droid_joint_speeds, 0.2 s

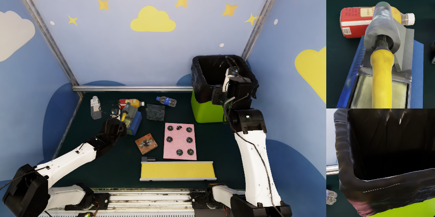R joints 4 70 94 -47 11 4, 351 -317 431, 91 -14 -39, -15 -99 1, 51. L joints -31 73 41 -1 -23 -15, 357 170 169, 86 -5 -50, -6 -100 0, 14. Camera -121 -53 879, 64 -2 -77, -1 -100 1

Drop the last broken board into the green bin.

[0.14, -0.06, -0.15, -0.29, -0.05, -0.04, 0.46, 0.00, 0.00, 0.00, 0.00, 0.00, 0.00, 1.00]
